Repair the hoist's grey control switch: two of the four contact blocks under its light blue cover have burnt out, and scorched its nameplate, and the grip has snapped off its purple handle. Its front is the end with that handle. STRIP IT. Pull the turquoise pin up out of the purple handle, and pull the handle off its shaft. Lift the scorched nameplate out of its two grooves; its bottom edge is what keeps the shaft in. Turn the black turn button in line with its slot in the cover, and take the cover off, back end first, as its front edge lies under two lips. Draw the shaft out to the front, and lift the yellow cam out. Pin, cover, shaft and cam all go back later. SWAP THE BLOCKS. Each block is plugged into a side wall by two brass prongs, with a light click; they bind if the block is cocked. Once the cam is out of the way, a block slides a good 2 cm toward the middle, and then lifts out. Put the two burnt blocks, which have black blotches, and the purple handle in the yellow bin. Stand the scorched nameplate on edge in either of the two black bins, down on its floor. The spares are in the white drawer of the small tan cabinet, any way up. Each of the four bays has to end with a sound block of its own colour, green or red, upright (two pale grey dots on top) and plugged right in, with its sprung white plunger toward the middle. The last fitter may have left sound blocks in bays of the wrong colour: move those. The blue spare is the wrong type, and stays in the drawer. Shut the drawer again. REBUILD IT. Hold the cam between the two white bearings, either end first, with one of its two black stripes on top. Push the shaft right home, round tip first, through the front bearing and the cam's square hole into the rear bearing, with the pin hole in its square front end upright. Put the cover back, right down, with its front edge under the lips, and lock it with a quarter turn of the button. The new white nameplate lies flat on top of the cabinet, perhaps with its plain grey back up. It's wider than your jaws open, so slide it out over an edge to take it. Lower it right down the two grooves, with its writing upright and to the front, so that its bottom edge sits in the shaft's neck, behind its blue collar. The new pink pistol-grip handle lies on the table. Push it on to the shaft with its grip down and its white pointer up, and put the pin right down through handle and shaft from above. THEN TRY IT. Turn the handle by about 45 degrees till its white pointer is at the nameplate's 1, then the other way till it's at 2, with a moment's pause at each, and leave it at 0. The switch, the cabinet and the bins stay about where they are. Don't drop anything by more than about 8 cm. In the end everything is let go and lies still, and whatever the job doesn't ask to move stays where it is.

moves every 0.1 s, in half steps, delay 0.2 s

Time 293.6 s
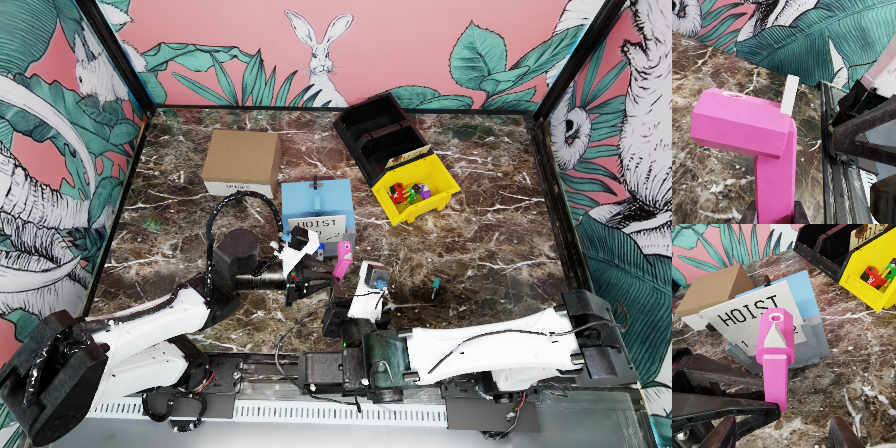C562 R504669308483541589594535502050 L500680316597522505513466407018

R503476512515504500500
R504486507510504497500
R505496505505502496500
hold
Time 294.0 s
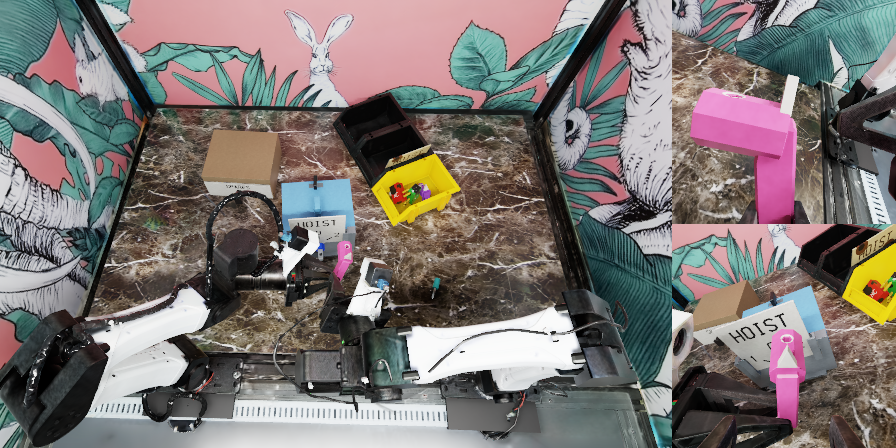C562 R504665310483536592593538502050 L500681316597522505513466407018

hold
hold
hold
hold
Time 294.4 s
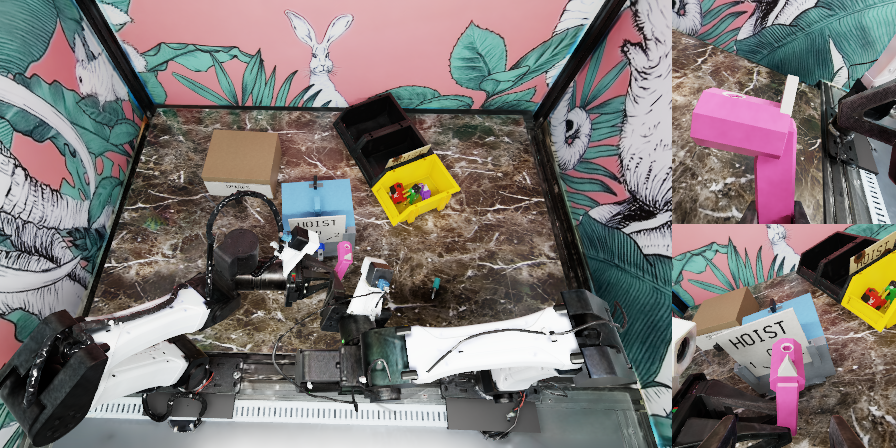C562 R504665310484534593593537502050 L500681315597522505513466407018

hold
R496508518497496497500
R495514535496494495500
R494514531497494497500
R489512522496492501500
R481512514495490504500
R484516517493490504500
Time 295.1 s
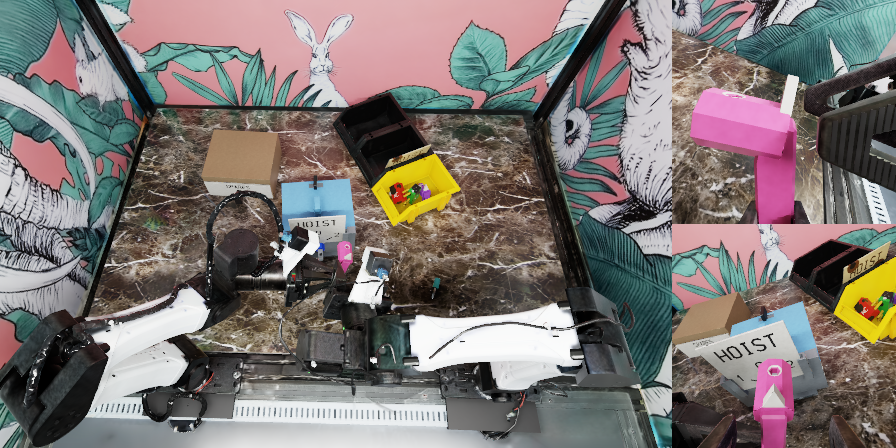C562 R506666316488533594594533501050 L500681315597522505513466407018

R486516518493492504500
R484512511493492506500
R483510507493492506500
R485512506491492506500
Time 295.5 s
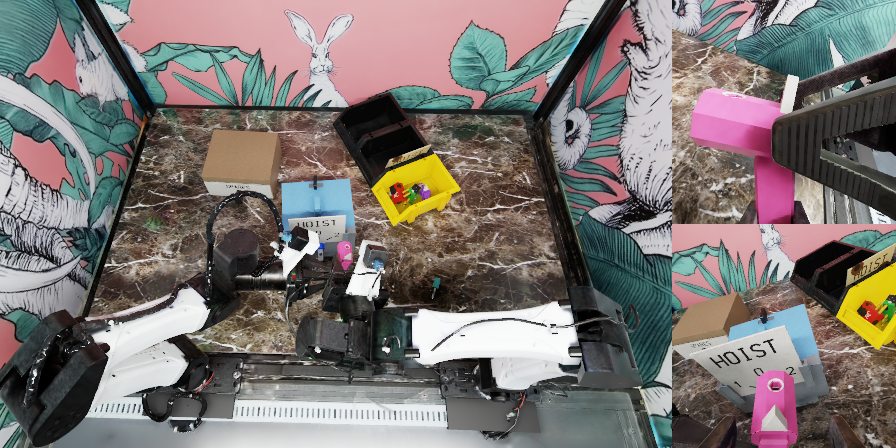C562 R505667320488533594595532502050 L500681315597522505513466407018

R488514509491492506500
R489514505493492506500
R488514503493492506500
R491512505493492506500
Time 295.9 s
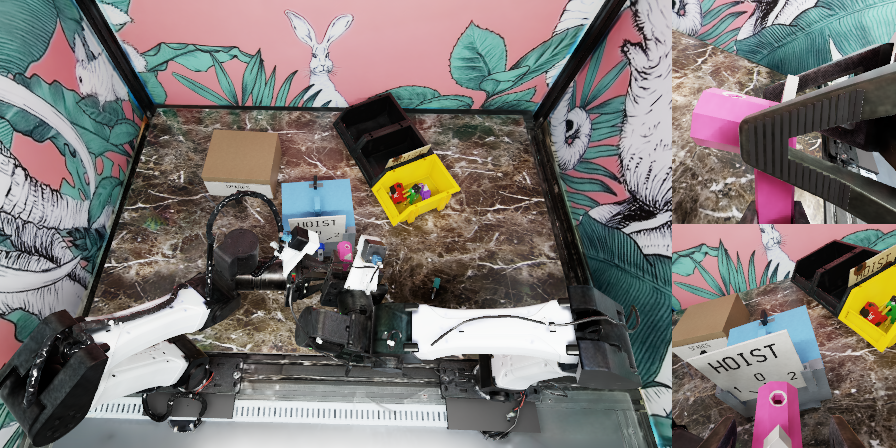C562 R505668322488533594595531501050 L500681315597522505513466407018

R490510503493494506500
R491508498493492506500
R488504495494492508500
R488504495494492508500
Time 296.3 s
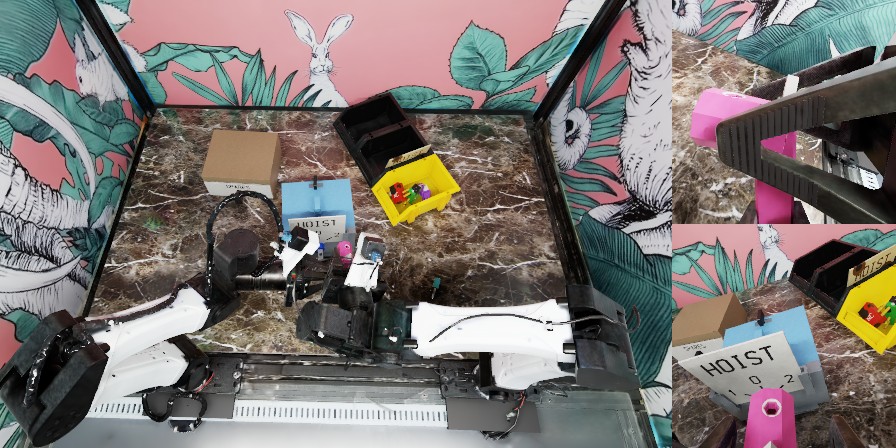C562 R505669323488533594595531501050 L500681315597522505513466407018

R490506494494492508500
R490506494494492508500
R492504494494494508460
R493500496495496505460
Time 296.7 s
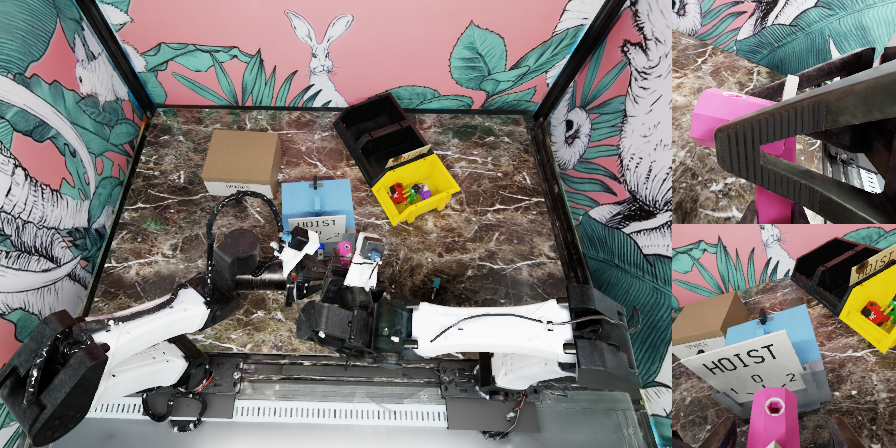C562 R504670323487534593595531502050 L500681315597522505513466407018

R495500497499498502470
R499500498498500501476
R499500498498500501476
R499500498498500501476
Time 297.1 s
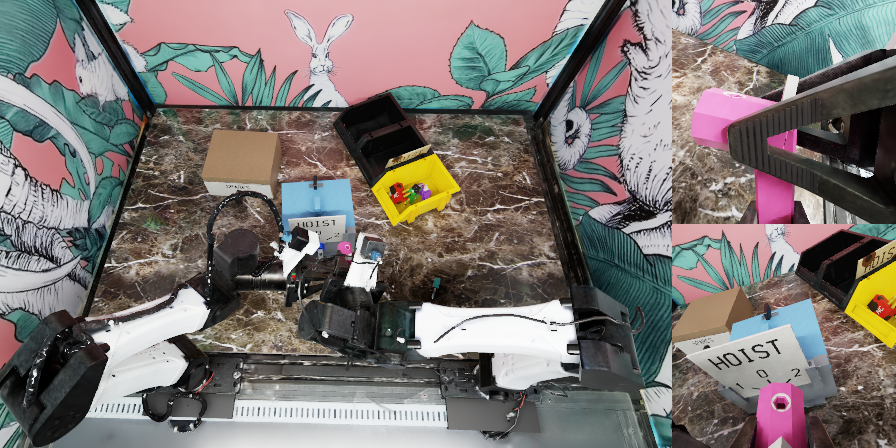C562 R504670323485535592594534503025 L500681315597522505513466407018

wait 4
L501498502502500499514
L501498502501500498513
L501498502501500498511
R499492502
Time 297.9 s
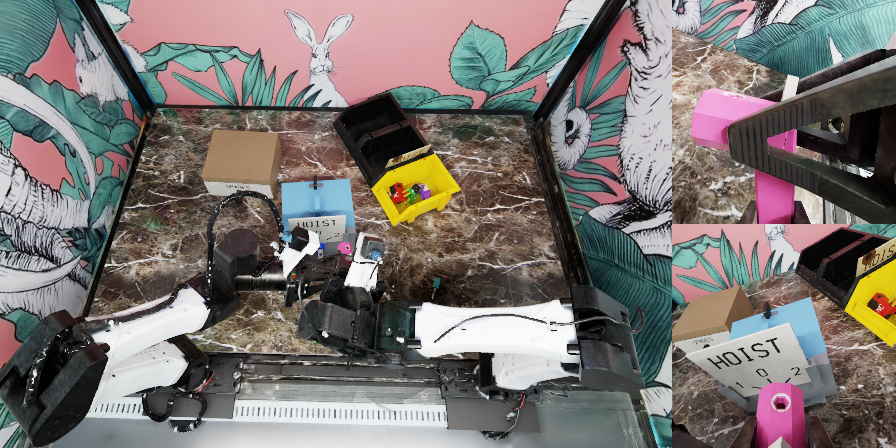C562 R504671323484536592594533503025 L500681315597523505513466407024

R497490503 L501504498
R497490503 L501506498
R499492502 L501506496
R499494504 L501508496
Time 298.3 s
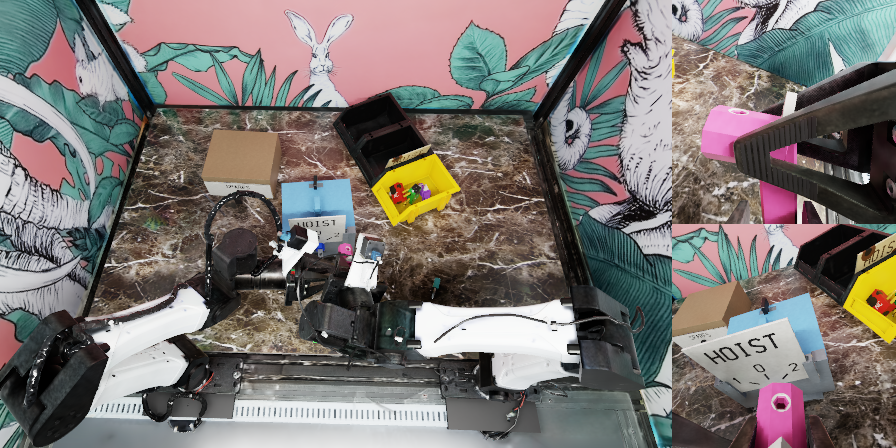C562 R504671322484537591594533503025 L500680316598521506513467406029

R499494504 L501506496
R499494502 L501504496
R499494502 L476496494
R501496502 L449490495
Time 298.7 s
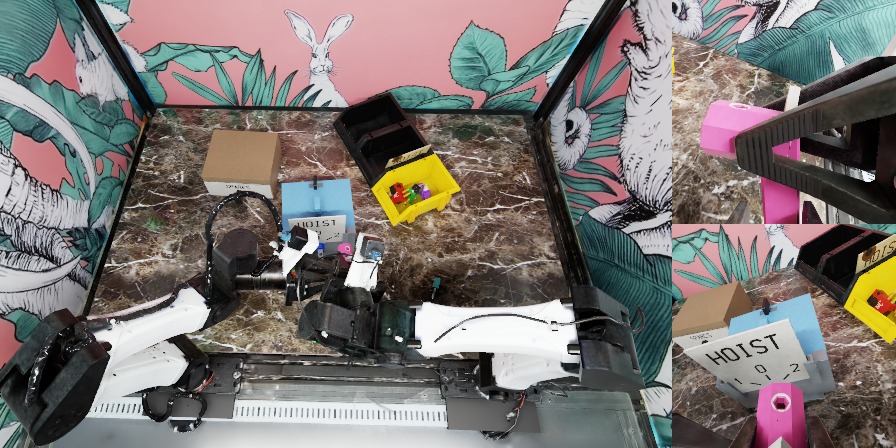C562 R504671322484537591594533503025 L500680316598521506513467406029

L423482492500500506500
L415480486497500511500
R486522494506498492490 L426472479491500521500
R471546483508496483490 L438458479485500529500
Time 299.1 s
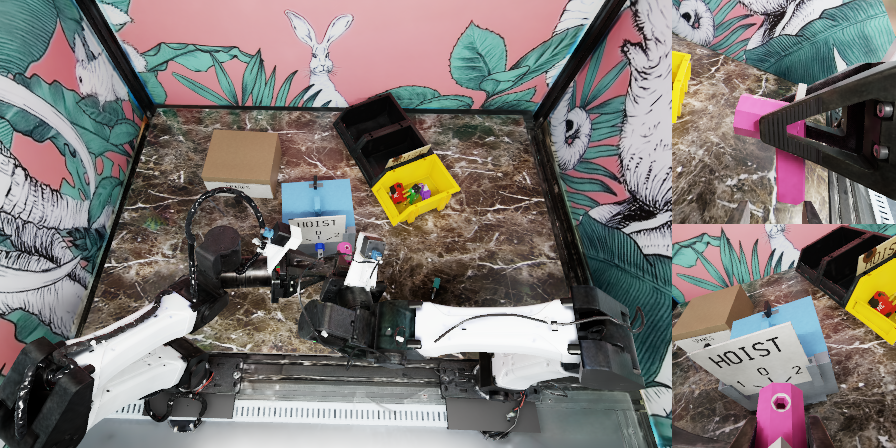C562 R503670323484536592594534503025 L490677317597520511517469406029

R461564479508496477490 L449452481484500531500
R457576472507494473490 L445458480480496534500
R457570472510496475490 L439470475475494538500
R458556474509496481490 L441472475476492535500
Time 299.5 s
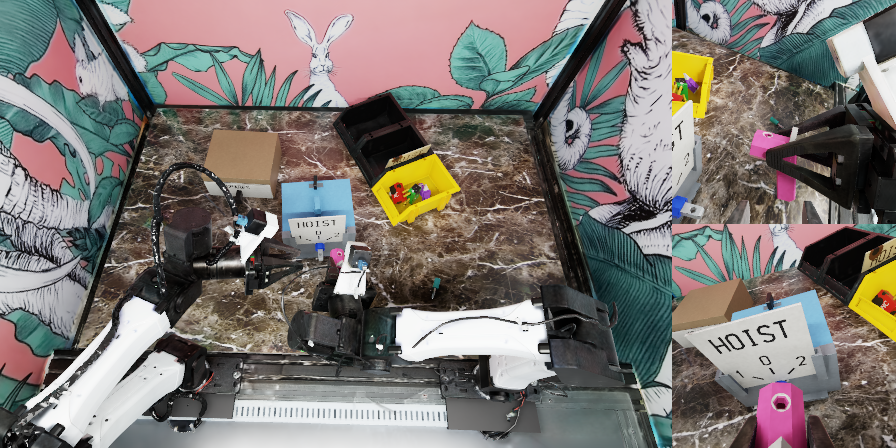C562 R498678320486534593597524506025 L481665319594531515524472407029

R459556478512496482490 L434474477479492537500
R464560481511498480490 L424484481478490539500
R467560484511498480490 L422488482477490537500
R477562498511498478490 L447500473481498528500
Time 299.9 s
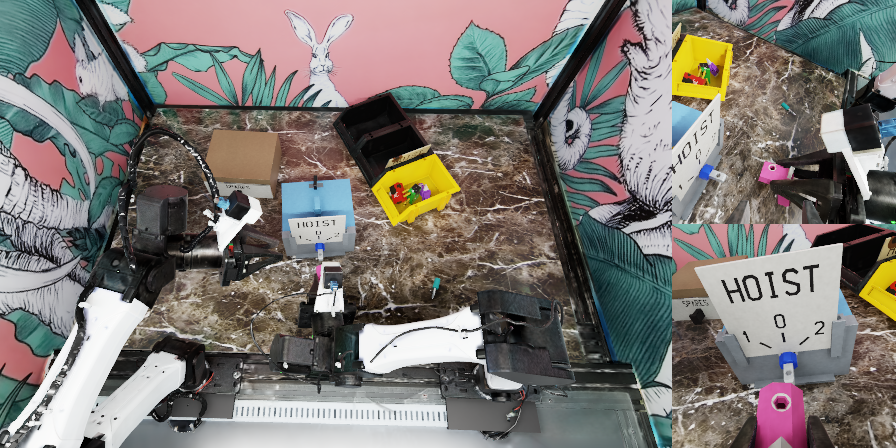C562 R492687317487532594599514509025 L473657319588543519533472410029

R491558511509498481490 L473510462484504517500
R498544515508498483490 L489516461486506510500
R510540520506498484490 L493508473491502506500
R522540527504500484490 L494502479495500505500
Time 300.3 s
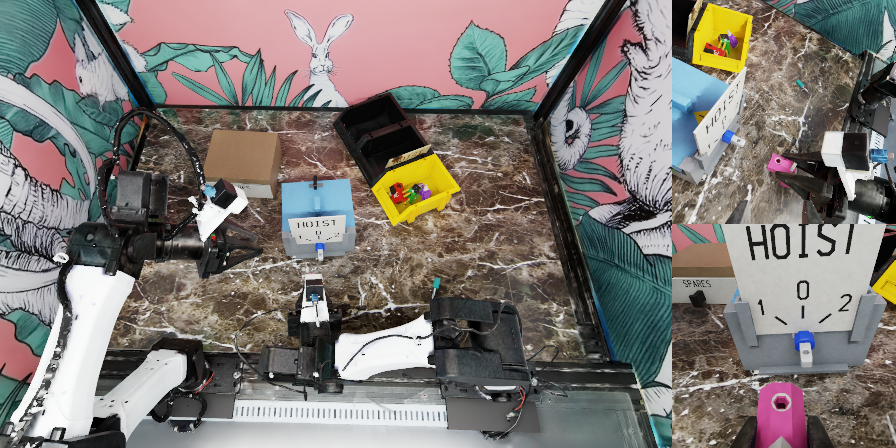C562 R486695316487528595599507511025 L465656319582554518539469413029

R527540530504500484490 L495500483495500505500
R524538527503500487490 L496498486
R520534519501498489490 L497498490
R517532516499498490490 L499498496
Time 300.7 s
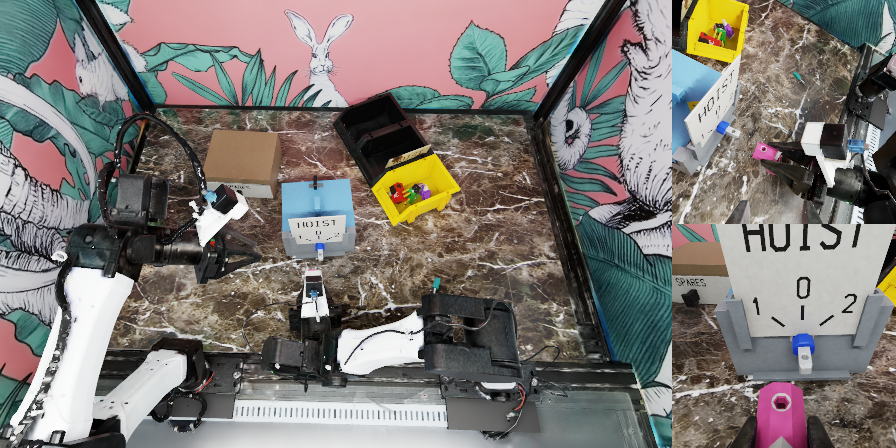C562 R487698320488526596599504511025 L465657317581556517540469414029

R518532514499498490490
R518532514497498490490
R518536514497498488490
R517534508495498489490
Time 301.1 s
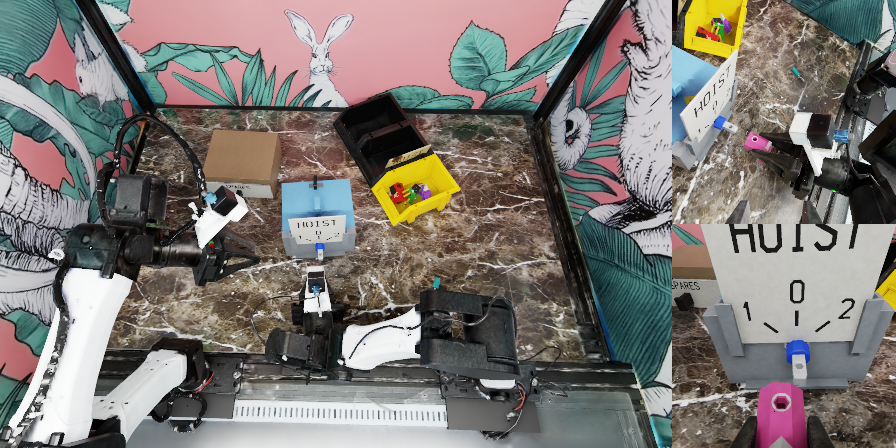C562 R488699323489525596599504511025 L465656316580557516540468414029

R514534505495496489490
R512534499495496489490
R514534498495496489490
R514534498495496489490
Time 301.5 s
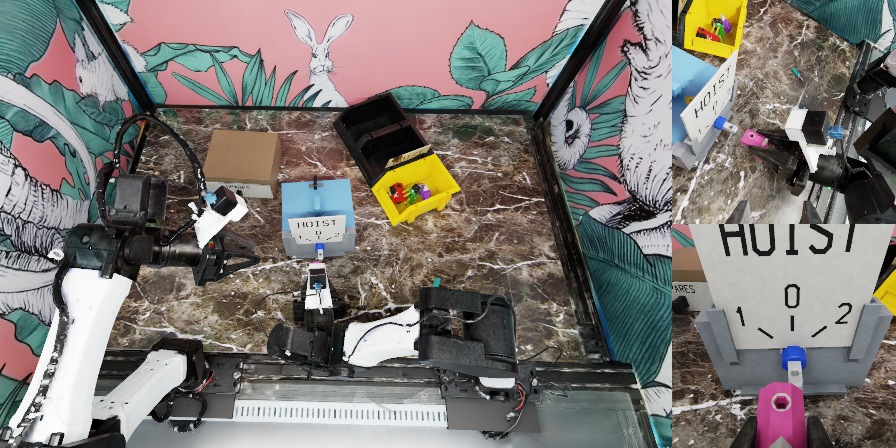C562 R489699325489524597599504510025 L465656316580557516540468414029

R514534498495496489490
R512530499494496491490
R504520499495496495490
R498508499
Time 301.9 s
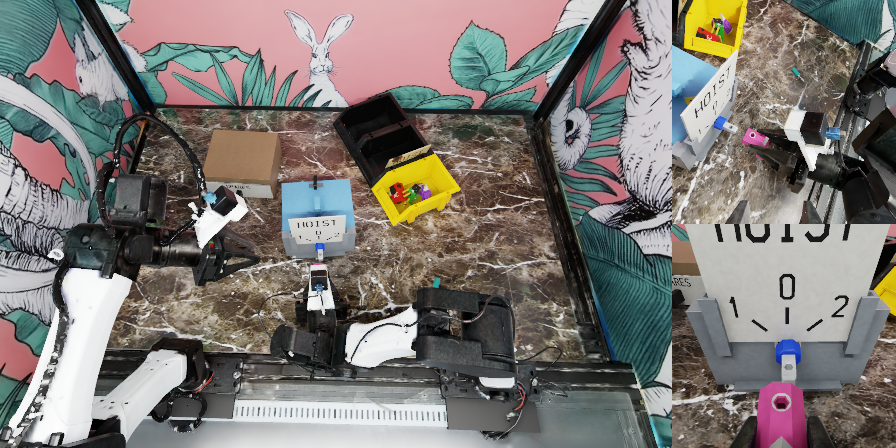C562 R490701324489524596599501511025 L465656316580557516540468414029

R498502499
hold
hold
hold
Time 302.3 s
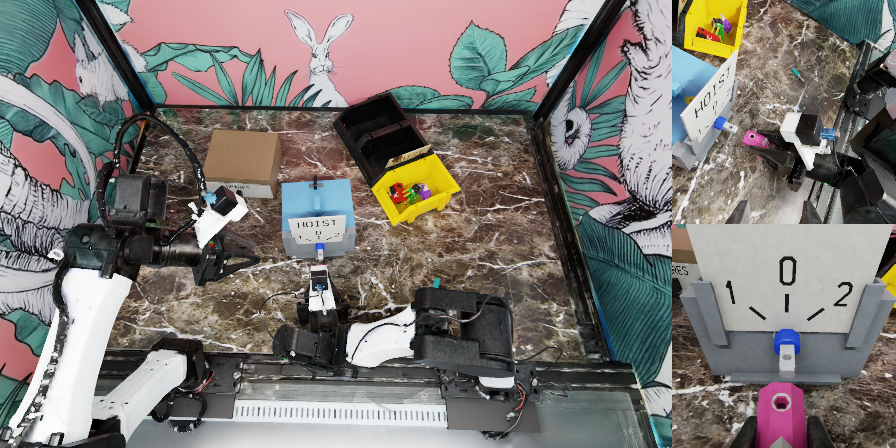C562 R490703324488527596599499512025 L465656316580557516540468414029

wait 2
R502500506
R503502512500502500490
R501502512
R502502514
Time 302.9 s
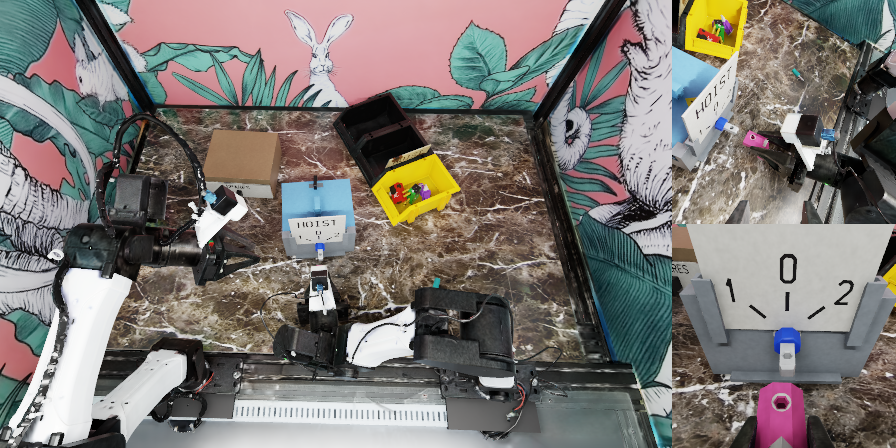C562 R491703325488527596599499512025 L465656316581557516540469414029

R500504515
R499506513
R498506509
R497504503
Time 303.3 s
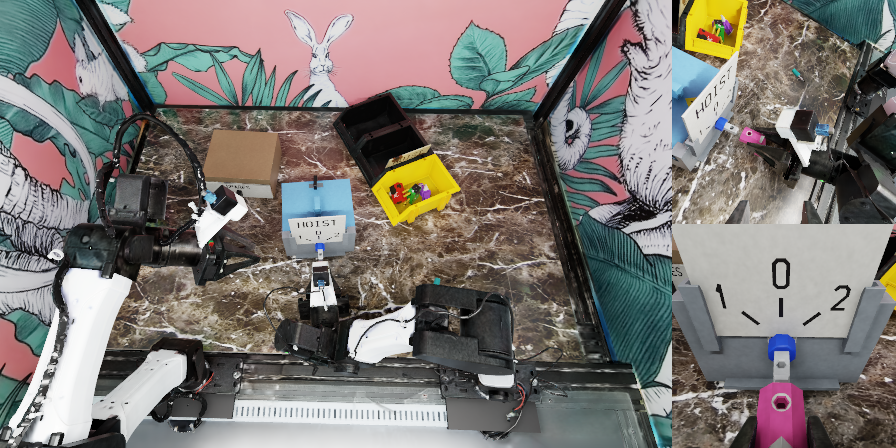C562 R491703327489527596599499511025 L465656316581557516540469414029

R498504501
hold
hold
hold
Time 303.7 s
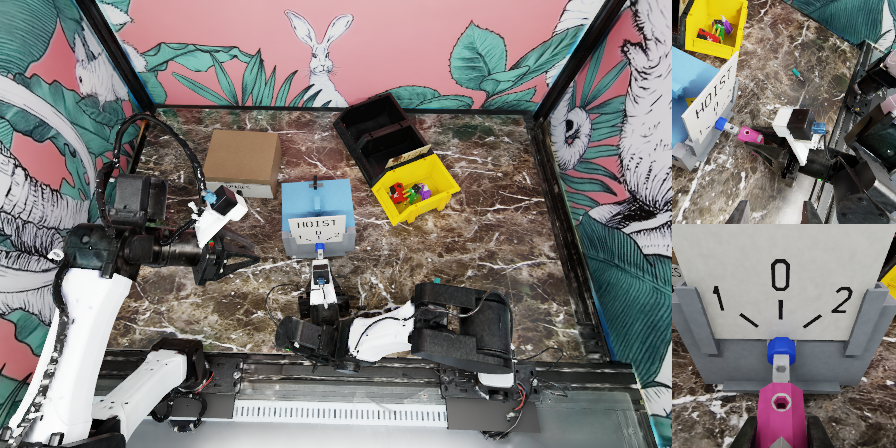C562 R491703328489527596599499511025 L465656316581557516540469414029

hold
hold
R499500502
R499500504
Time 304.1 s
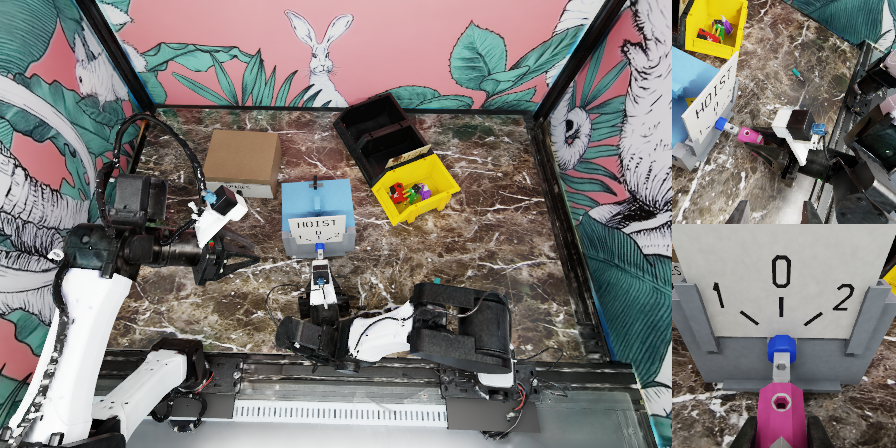C562 R491704328489527596599499512025 L465656316581557516540469414029

R500500506
R500498506
R497498505
R499498504
R497500505
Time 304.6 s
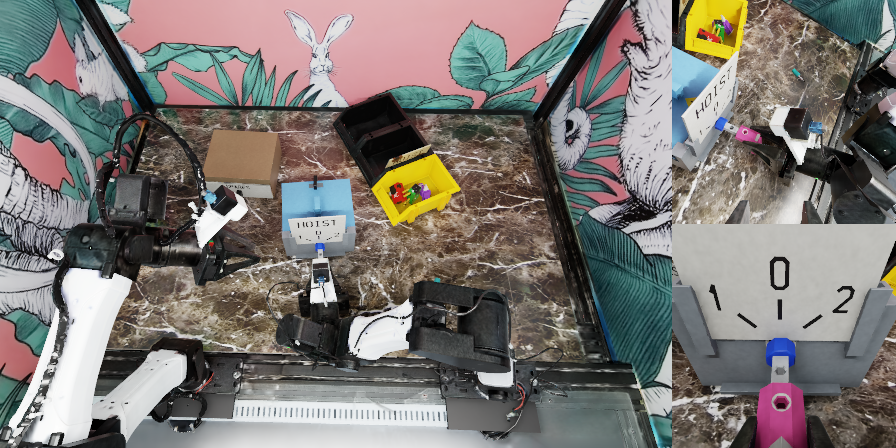C562 R491704329489527596599499511025 L465656316581557516540469414029

R499500504
R498500509
R497500513
R497500511
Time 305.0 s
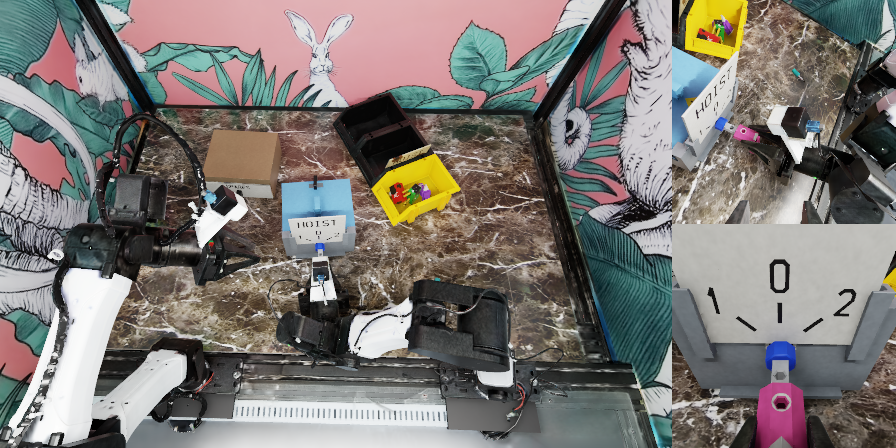C562 R491704330489527596599499511025 L465656316581557516540469414029

R497500513
R497500513502502499490
R499500511
R497500513
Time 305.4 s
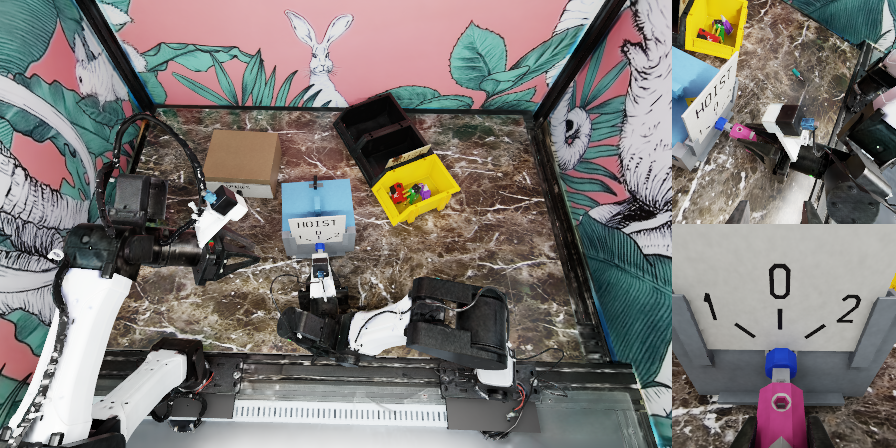C562 R491704331489527596599499511025 L465656316581557516540469414029

R498500515
R497500513
R498500515
R498500517
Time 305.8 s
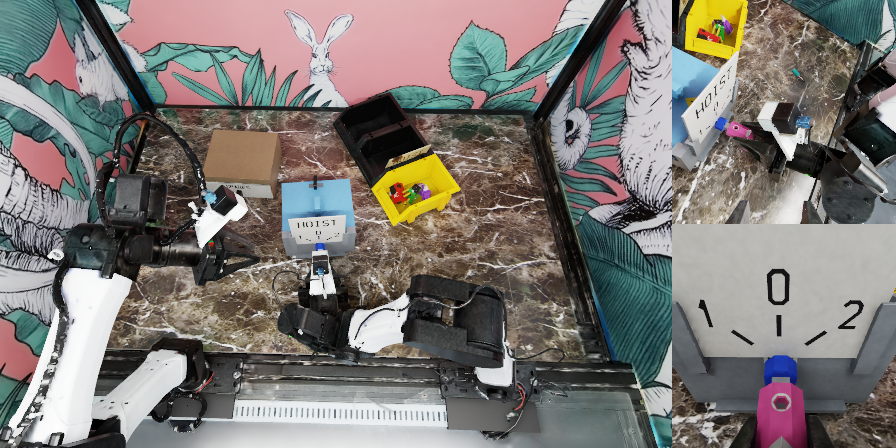C562 R491704333490526596599500511025 L465656316581557516540469414029

R498500515
R499502511
R498502507
R499502504
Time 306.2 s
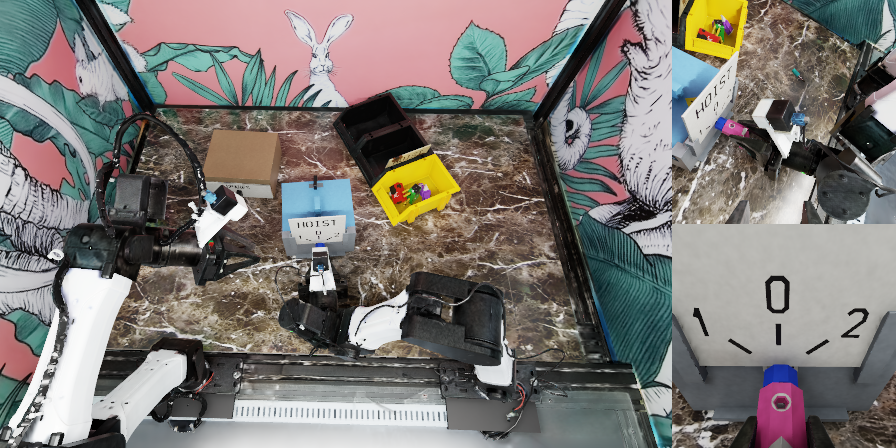C562 R490704335490526596599500511025 L465656316581557516540469414029

R500500500
hold
hold
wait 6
R500500500500500500514
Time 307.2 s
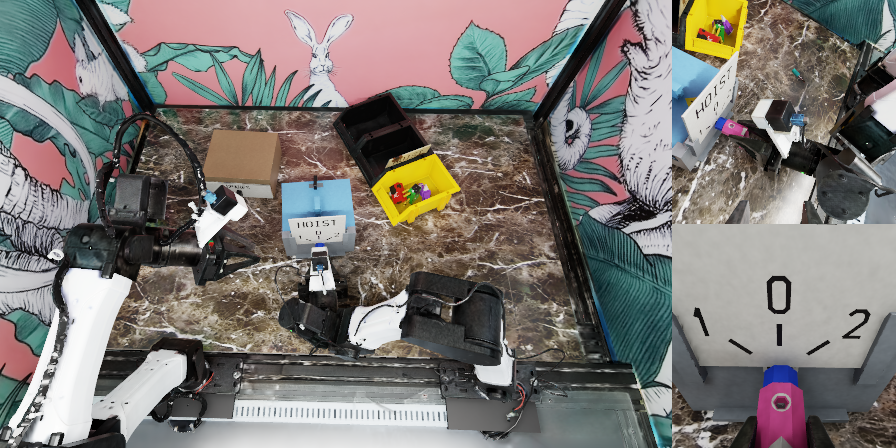C562 R490704335490526596599499511025 L465656316581557516540469414029

R500500500500500500514
R500500500500500500513
R498496501
R499466473
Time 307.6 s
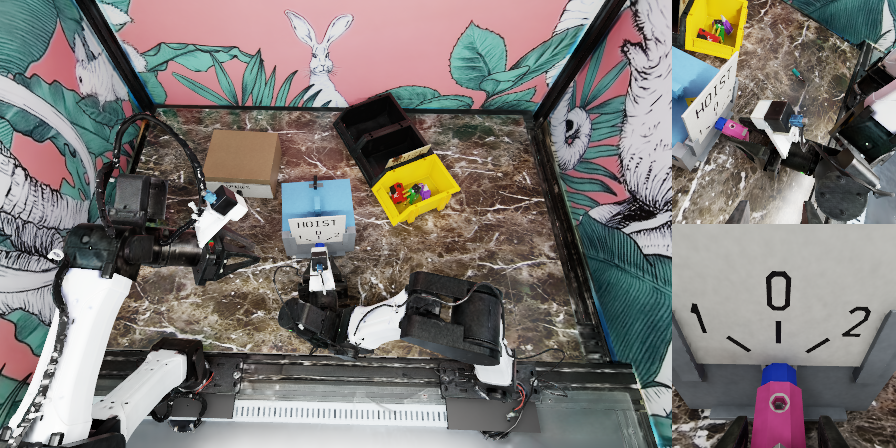C562 R491705335490527596599498511037 L465656316581557516540469414029

R502438448
R516426436488502508500
R523420432476506513500
R549444443464512512500
